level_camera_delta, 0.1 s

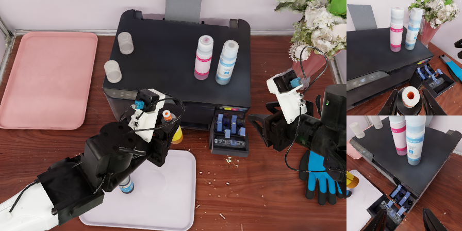R 194 577 305, -51 55 66, 82 10 56, 48. L -11 567 280, 58 35 74, 81 -14 -57, 32. Camera 830, 0 89 46, 100 0 0

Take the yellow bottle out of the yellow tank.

R488490499508476506510 L519464516504521488483
